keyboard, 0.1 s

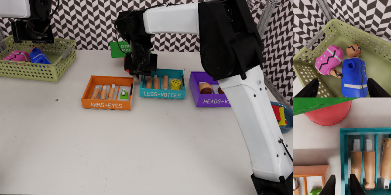R -4 421 607, 3 93 37, 100 -1 -6, 24. L -411 345 716, -57 61 55, 80 25 55, 73. Camera 480, 2 65 76, 100 -3 0

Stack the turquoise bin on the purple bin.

R> f2 w1 x1
